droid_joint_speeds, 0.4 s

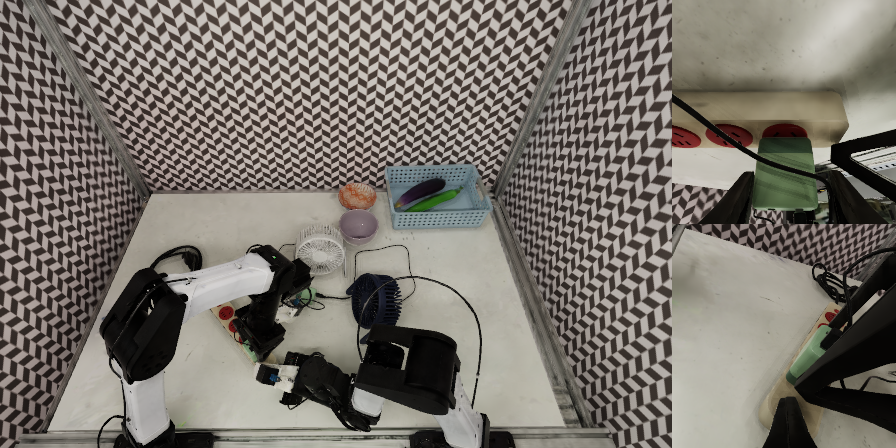R joints 71 116 30 67 6 -21, 158 105 44, 40 86 -33, 89 -27 36, 0. L joints -43 110 78 -81 -2 3, 195 137 70, -28 30 -91, -73 -68 0, 55. Camera -115 -55 875, 64 1 -77, 0 -100 -1

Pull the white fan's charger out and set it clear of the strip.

[-0.01, 0.00, 0.00, 0.00, -0.01, -0.01, 1.00, 0.00, 0.00, 0.00, 0.00, 0.00, 0.00, 0.41]
